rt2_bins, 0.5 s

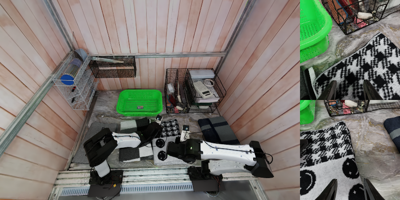R 164 -171 146, 70 -14 -70, -19 -98 2, 40. L 295 -40 87, 71 -44 -55, -53 -85 0, 39. Camera -128 28 887, 64 -1 -77, -3 -100 -1

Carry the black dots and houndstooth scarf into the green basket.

0 128 128 129 128 128 128 142 146 113 107 128 128 128 140
